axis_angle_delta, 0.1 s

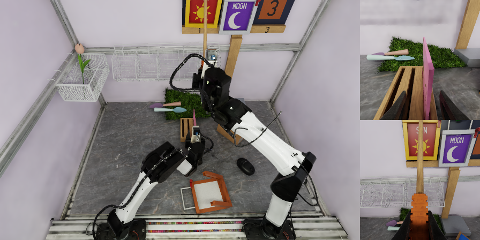R 451 -35 484, 100 0 -1, 0 -100 -4, 21. L 460 -18 68, 100 1 -7, 1 -100 -3, 48. Camera -117 64 877, 63 -1 -77, -1 -100 0

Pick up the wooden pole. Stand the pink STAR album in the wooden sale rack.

right rotation: -0.70 0.72 0.01 0.1; gripper: 0.0
left position: 0.2 -0.3 0.6; rotation: -0.61 -0.38 -0.69 1.4; gripper: 5.0
